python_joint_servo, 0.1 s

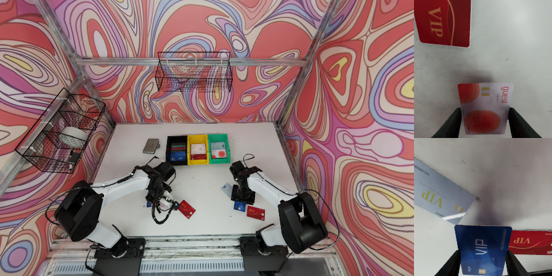R joints 22 80 43 -56 1 37, 185 -228 48, -1 -1 -100, -27 -96 1, 53. L joints -38 90 52 -53 0 87, 195 155 47, -1 2 -100, -83 56 2, 53. Camera -127 -58 908, 63 -1 -77, -1 -100 0
right.servo_j([0.387, 1.396, 0.759, -0.972, 0.009, 0.651])
right.gripper.move(0.053)
left.servo_j([-0.671, 1.569, 0.910, -0.923, -0.008, 1.513])
left.gripper.move(0.053)

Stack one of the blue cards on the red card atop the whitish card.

right.servo_j([0.235, 1.224, 0.666, -1.042, 0.016, 0.289])
right.gripper.move(0.050)
left.servo_j([-0.734, 1.586, 0.968, -0.948, 0.001, 1.457])
left.gripper.move(0.050)
